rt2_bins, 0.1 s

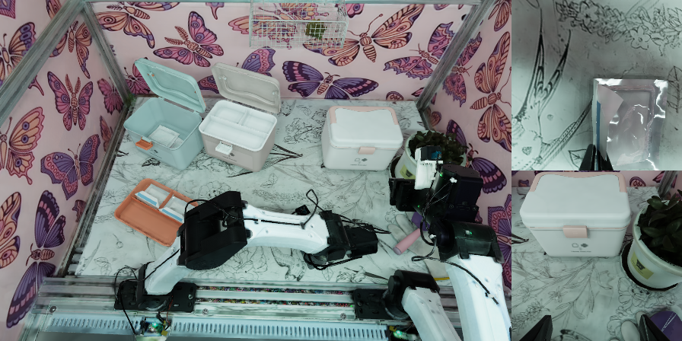R 242 -312 211, 82 0 -57, 1 -100 0, 70. L 129 -114 37, 32 -4 -95, 42 -89 17, 1. Camera -161 37 842, 56 3 -83, 4 -100 -1

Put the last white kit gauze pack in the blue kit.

0 128 128 128 128 128 128 71 130 128 147 121 125 128 255
